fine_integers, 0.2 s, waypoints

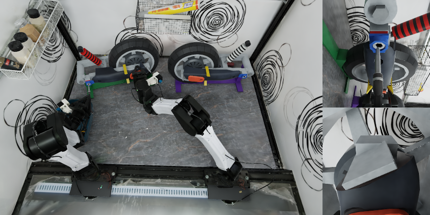R 503 133 147, 96 27 -2, -2 0 -100, 56. L 329 363 145, 97 -26 -3, 3 -2 100, 10. Camera -130 -11 886, 49 2 -87, 3 -100 0
50257,13336,14659,-13374,10205,-9949,5612,32860,36273,14493,13553,10310,10119,954

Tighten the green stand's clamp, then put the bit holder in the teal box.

50211,13391,14521,-13323,10277,-10044,1505,32785,36239,14582,13631,10131,10046,0
